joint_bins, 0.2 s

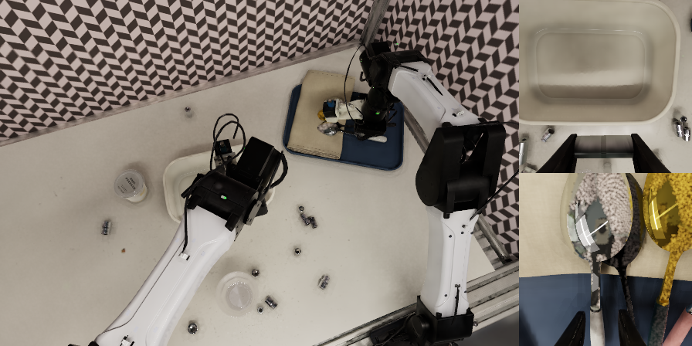R joints -12 138 119 -70 0 -73, 460 -406 24, 0 0 -100, 87 -50 0, 28. L joints -48 125 117 -66 -13 -42, 357 -33 126, 34 -4 -94, -9 -100 1, 47. Camera 142 1 766, 37 -15 -92, -35 -94 1

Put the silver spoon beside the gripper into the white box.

128 128 126 129 128 128 76 140 137 139 128 131 135 5
